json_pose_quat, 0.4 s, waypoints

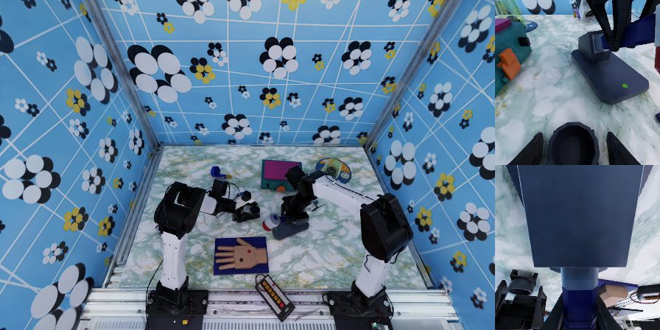R 272 -78 72, -15 35 -92, -93 -38 1, 25. L 336 41 28, 0 -94 -35, -100 0 1, 61. Camera -119 67 883, 64 0 -77, 1 -100 0
{"right": {"position": [0.272, -0.078, 0.072], "rotation": [0.105, -0.814, 0.548, 0.163], "gripper": 0.025}, "left": {"position": [0.336, 0.041, 0.028], "rotation": [0.405, 0.583, -0.578, 0.402], "gripper": 0.061}}

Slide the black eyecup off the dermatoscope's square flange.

{"right": {"position": [0.277, -0.093, 0.062], "rotation": [0.106, -0.812, 0.550, 0.167], "gripper": 0.000}, "left": {"position": [0.336, 0.042, 0.028], "rotation": [0.400, 0.587, -0.580, 0.401], "gripper": 0.062}}
